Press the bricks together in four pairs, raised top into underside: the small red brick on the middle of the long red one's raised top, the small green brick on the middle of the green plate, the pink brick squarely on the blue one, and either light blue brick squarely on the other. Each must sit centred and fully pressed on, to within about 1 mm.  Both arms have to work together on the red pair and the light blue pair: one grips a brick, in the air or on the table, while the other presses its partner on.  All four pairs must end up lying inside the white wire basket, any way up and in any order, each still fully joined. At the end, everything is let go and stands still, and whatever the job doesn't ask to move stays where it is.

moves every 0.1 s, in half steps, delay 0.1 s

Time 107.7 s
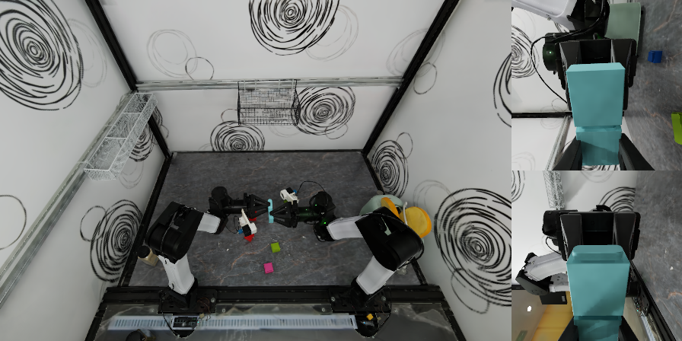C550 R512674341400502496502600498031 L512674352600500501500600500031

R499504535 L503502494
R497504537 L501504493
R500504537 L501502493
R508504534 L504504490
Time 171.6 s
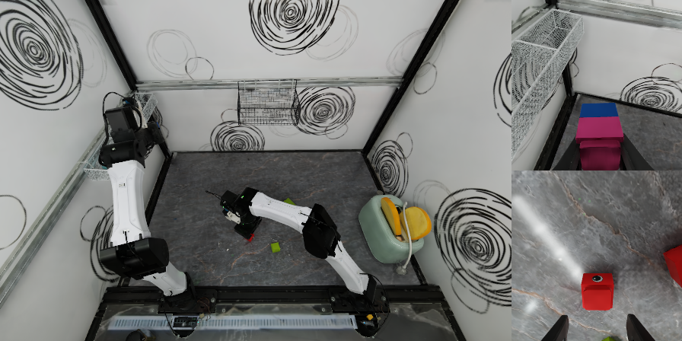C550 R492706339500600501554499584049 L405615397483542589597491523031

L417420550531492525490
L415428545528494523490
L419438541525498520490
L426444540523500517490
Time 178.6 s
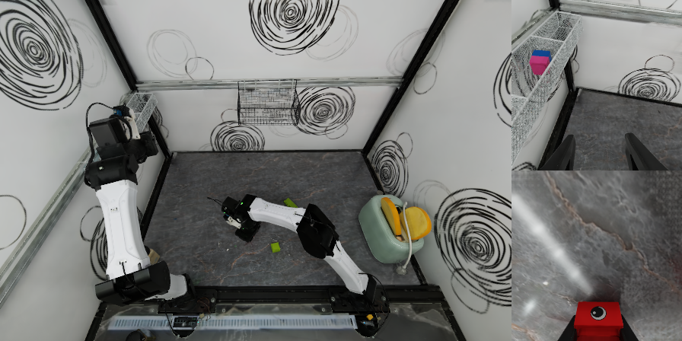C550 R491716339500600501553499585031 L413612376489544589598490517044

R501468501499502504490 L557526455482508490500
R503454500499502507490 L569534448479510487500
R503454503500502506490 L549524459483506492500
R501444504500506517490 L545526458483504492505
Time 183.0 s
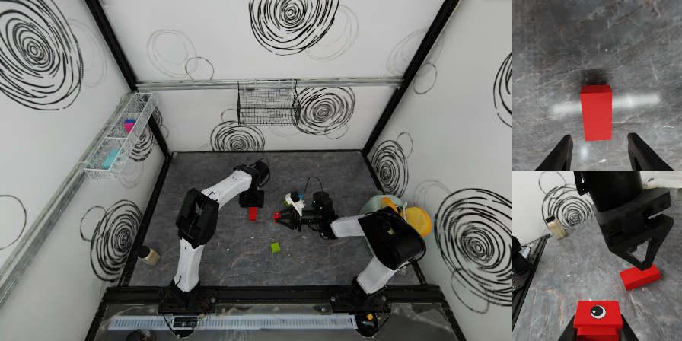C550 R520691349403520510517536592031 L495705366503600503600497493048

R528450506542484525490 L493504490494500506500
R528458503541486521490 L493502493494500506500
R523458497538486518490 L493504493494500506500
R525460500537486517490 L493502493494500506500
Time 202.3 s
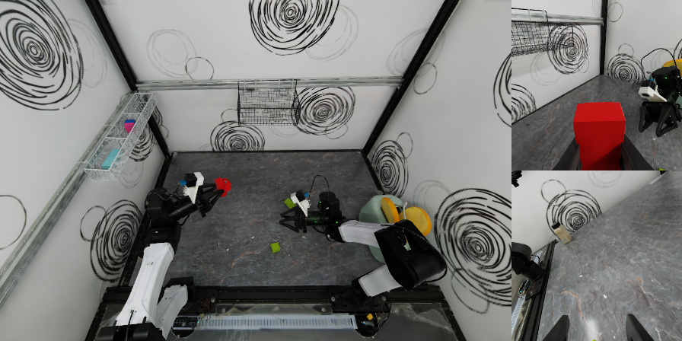C550 R523688343404527512525552582048 L467641352579505562562495422031

R494518492470510482500 L434450513489468506490
R494514494472510480500 L432450514489466506490
R496514493472510480500 L431450516489466506490
R496510493473510482500 L434454516490468504490
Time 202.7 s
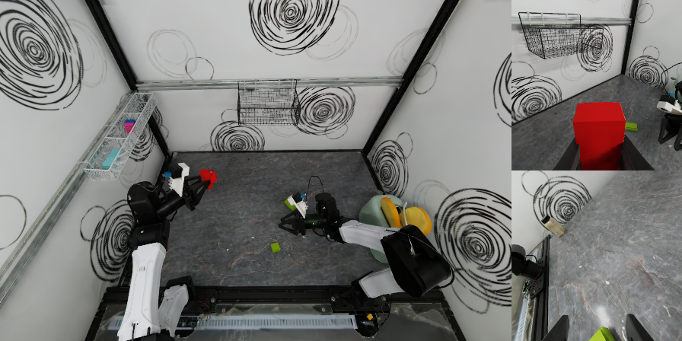C550 R523691341408538512534560572048 L456631354566510575575493435031

R494512492475510480500 L431456521490468504490
R493512490473510479500 L429458525489466506490
R494512492476510479500 L431458527490468507490
R496510490477510477500 L429458528492466508490
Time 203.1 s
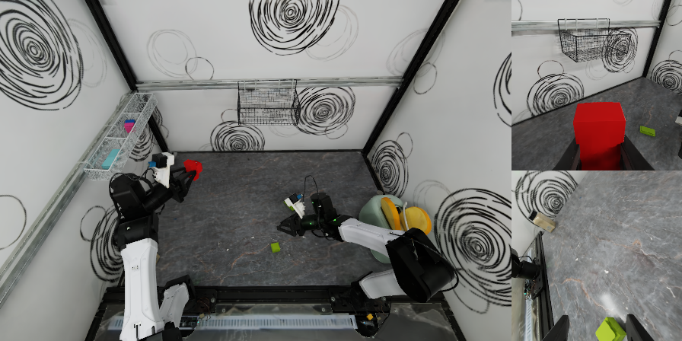C550 R522693339413549511544565562048 L445623357552514584585493449031

R496510490476510476500 L425462533490466507490
R496508490479510476500 L428460530492466506490
R497510492479510476500 L426456534493466507490
R499512490479510473500 L425460538493466507490
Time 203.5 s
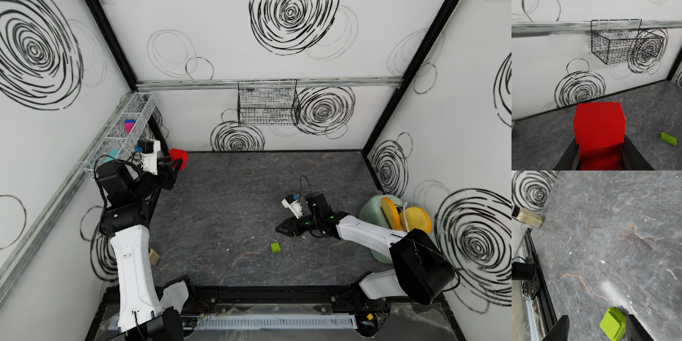C550 R522695337421560509555565553048 L434617363537519591593492464031

R499512490479510473500 L424460542493466507490
R496514490480510472500 L421462545492464508490
R497520489480510472500 L419462544492464508490
R499526487479512470500 L419462544492464508490
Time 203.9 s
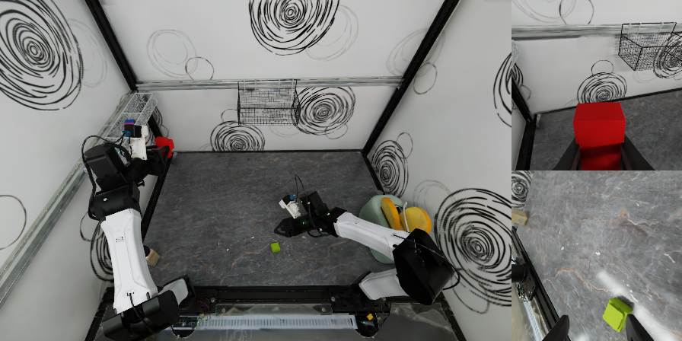C550 R521695335429570508565561545048 L424610370522524595598493479031

R501526487480512469500 L418464542492464508490
R500524489482512467500 L417466544490464507490
R499522490482510467500 L417468544490464507490
R499522490484510467500 L412474542490466507490
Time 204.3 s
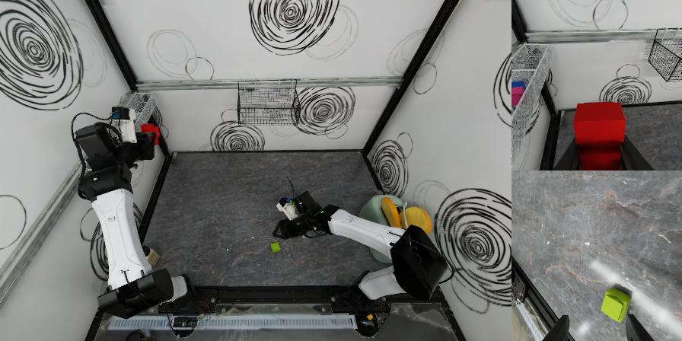C550 R520697333441580505576554536048 L412604378505528596600496496031

R501524487484510465500 L411484541492470506490
R503524486486510466500 L409490540490472504490
R503522489487510465500 L409500540493480504490
R504524487489510463500 L411506541494486503490
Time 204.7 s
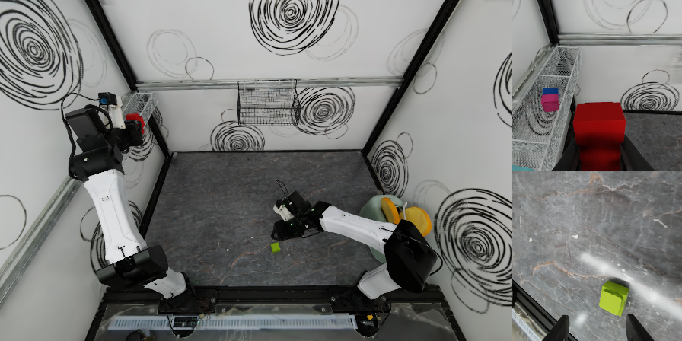C550 R520700331454589502585543530048 L399601386492532594600498509031

R504522487489510463500 L412514540494490503490
R504526484490510459500 L421514540
R506528483492512452500 L429512537
R507530482493512448500 L439512533
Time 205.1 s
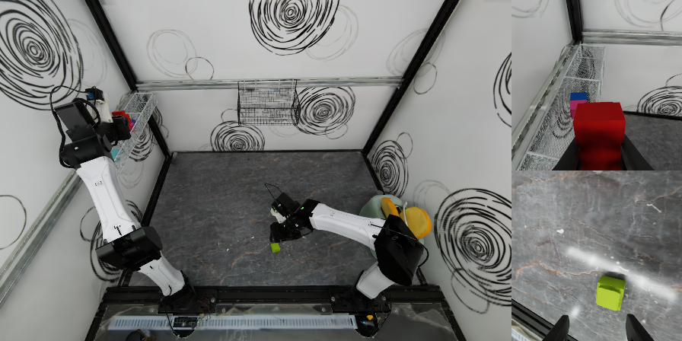C550 R518702329470595500592529526048 L385605392486535593599499515031

R510532482496510445500 L442508533503506503490
R516530484497510449500 L453520530500508503490
R520526489499508456500 L463530525494510503490
R521518493499506467500 L479528518493510501490
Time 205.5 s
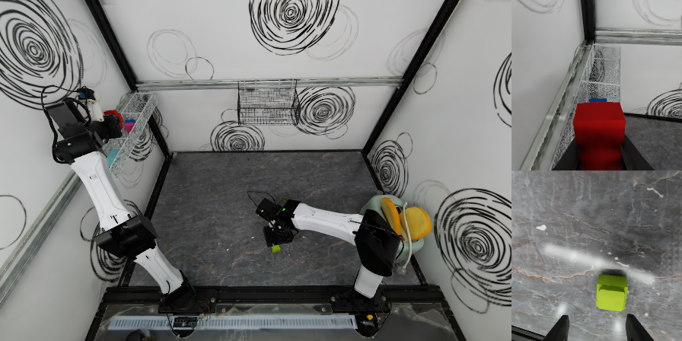C550 R516705327491600501597509523048 L377608397486536592599499515031

R518512496500504477500 L489528511493510501490
R514510497499504484500 L497532506490510501490
R508510497497502489500 L497532503490510501490
R506508497497500492500 L497534506490510501490
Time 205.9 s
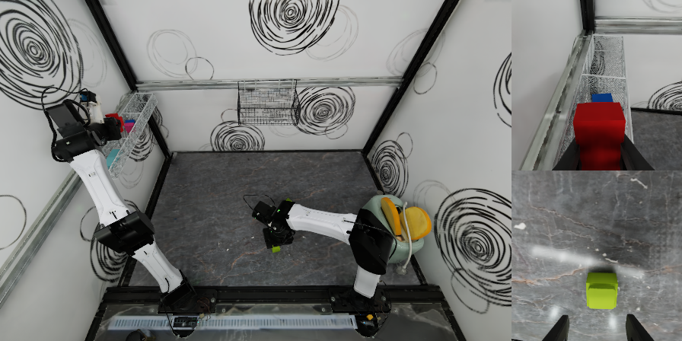C550 R518705326497600502598502520048 L376612397489540591599500512031

R504508499497500492500 L493530507492508500490
R503508497497500494500 L494524506494508500490
R503506497 L494520506496508501490
L496520504496506501490
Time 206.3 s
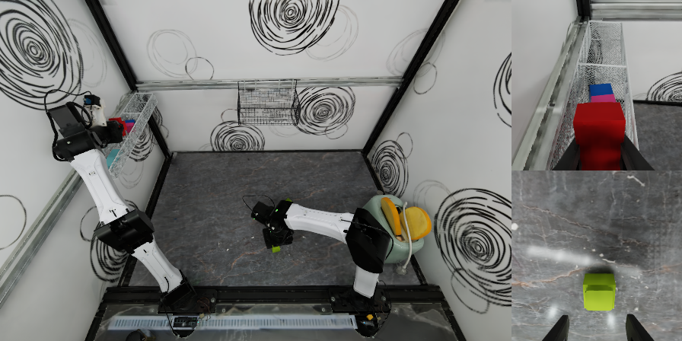C550 R519707326500600501598500520048 L376616398492544589600500509031

L494522506494506500490
L493522507496506499490
L493520507496506499490
L494512506
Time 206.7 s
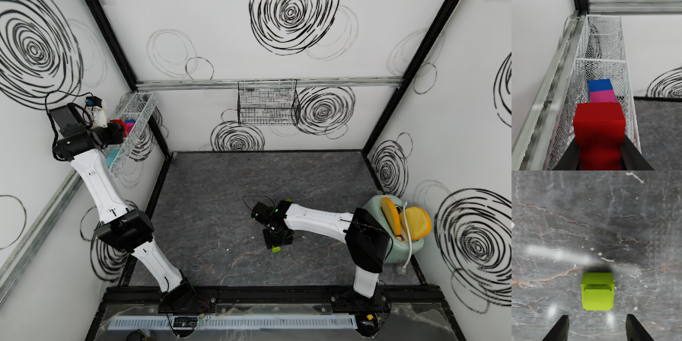C550 R519707326500600501598499520048 L375618398493547588600499508031

L496504504
L496500504
L496502504
L496504504
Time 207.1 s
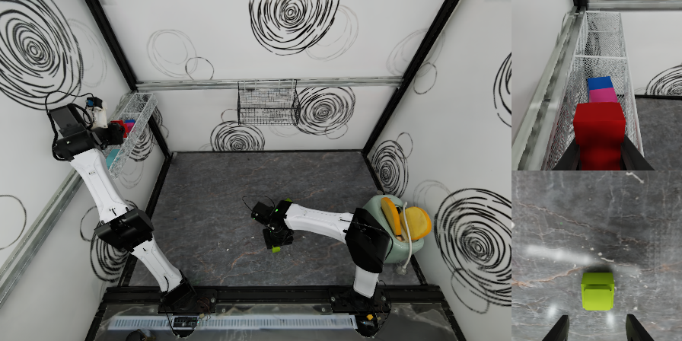C550 R519707326500600501598499520048 L375618398494547588600500507031

L497504503
L497504503
hold
hold
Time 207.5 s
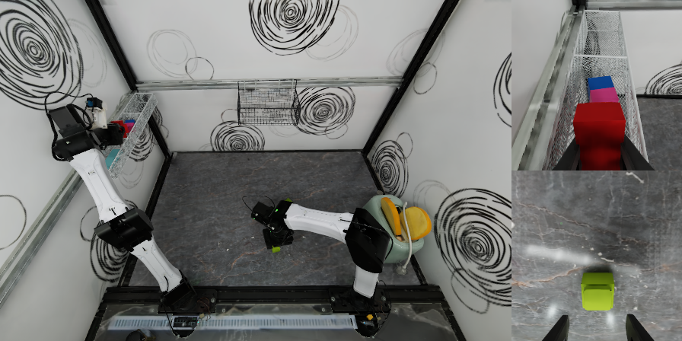C550 R519707326500600501598499520048 L375619398495547588600499506031

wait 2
R499514501 L499498501501498501515
R497530503 L499498501501500501515
R497544503 L500498500501500501513
R501554501 L501496499
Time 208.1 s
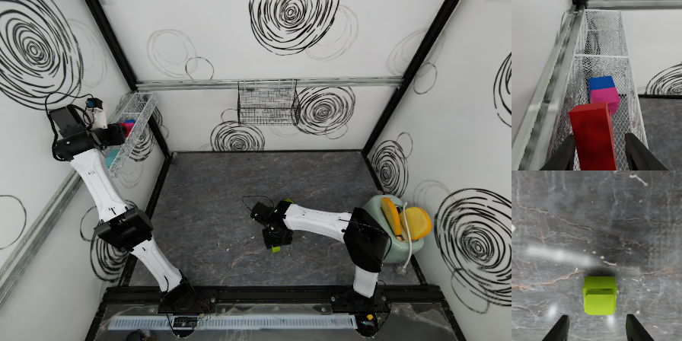C550 R518709327500600501598500520048 L375619399495547588600500506044

R504548499 L503478489507496501500
R501538501 L504458476516492501500
R499524501 L517440455521488501500
R500514500 L528422438524486501500
